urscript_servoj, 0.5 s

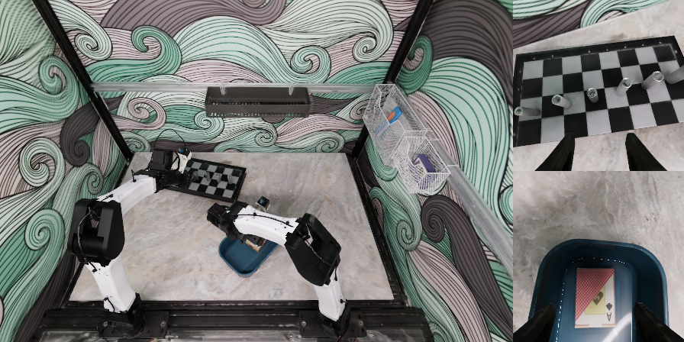R joints 54 113 84 -64 37 92, 290 -76 104, 47 -38 -80, -61 -79 2, 77. L joints -7 110 79 -17 10 10, 502 209 134, 64 -26 -73, -38 -93 0, 49. Camera -131 -64 909, 65 -1 -76, 0 -100 1
servoj([0.9438, 1.9713, 1.4686, -1.1210, 0.6441, 1.6111]) # right
rq_move(44) # right
servoj([-0.1259, 1.9157, 1.3769, -0.2989, 0.1752, 0.1824]) # left
rq_move(121) # left

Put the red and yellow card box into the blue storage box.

servoj([0.9406, 1.9390, 1.4761, -1.1353, 0.6370, 1.6020]) # right
rq_move(39) # right
rq_move(118) # left
